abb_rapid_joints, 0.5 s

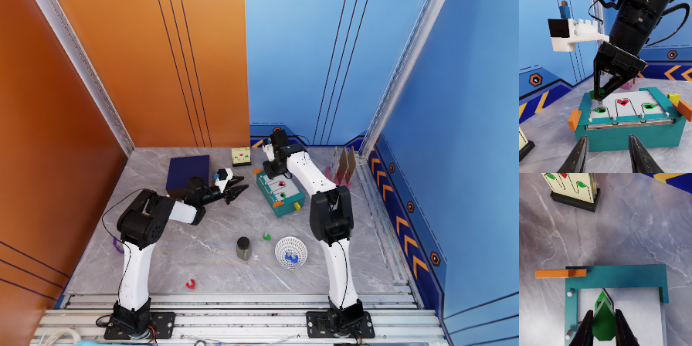R joints 19 130 118 -49 -4 -5, 527 -112 123, 46 22 -86, 43 -90 0, 19. L joints -21 127 63 66 44 3, 456 5 134, 42 -91 2, -90 -42 -9, 37. Camera -134 -58 879, 65 0 -76, 0 -100 0
T_ROB_R: MoveAbsJ [19.4,129.6,118.1,-48.8,-3.6,-5.5], vmax, fine, tool0;
T_ROB_R: g_MoveTo 19.1;
T_ROB_L: MoveAbsJ [-21.2,127.4,63.3,66.2,43.9,3.4], vmax, fine, tool0;
T_ROB_L: g_MoveTo 37.4;

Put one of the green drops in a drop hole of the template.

T_ROB_R: MoveAbsJ [19.4,129.9,115.9,-46.4,-4.0,-6.4], vmax, fine, tool0;
T_ROB_R: g_MoveTo 6.1;
T_ROB_L: g_MoveTo 38.4;
